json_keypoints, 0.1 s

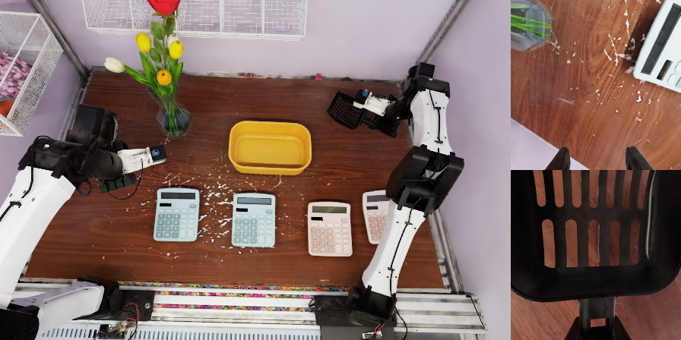R 529 -404 70, 29 22 -93, 87 -46 16, 23. L 291 262 187, 38 0 -92, -88 -30 -36, 45. Camera -19 -35 840, 44 -1 -90, 2 -100 2
{"right": {"points": [494.1, -430.1, 182.2, 510.1, -393.8, 66.9, 547.3, -413.6, 73.7]}, "left": {"points": [245.4, 262.5, 298.0, 262.5, 252.8, 175.3, 319.8, 272.0, 198.9]}}

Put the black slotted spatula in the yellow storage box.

{"right": {"points": [483.1, -403.0, 237.4, 517.8, -368.8, 127.3, 534.7, -378.5, 131.4]}, "left": {"points": [246.4, 263.3, 299.6, 264.0, 253.5, 176.8, 322.3, 273.5, 201.5]}}
